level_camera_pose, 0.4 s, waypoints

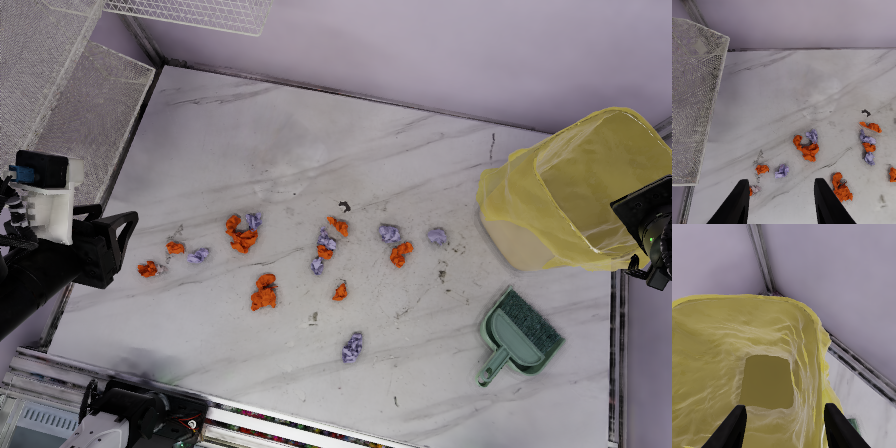R 425 463 136, 56 73 40, 53 6 -85, 54. L -286 442 129, 15 69 71, 97 2 -23, 40. Camera 770, 0 97 26, 100 0 0
R606616284556573540553506415054 L429611282515569571597502477040

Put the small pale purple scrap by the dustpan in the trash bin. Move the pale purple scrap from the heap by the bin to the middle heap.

R588614285541575552574505433055 L434621286519575563594504467041
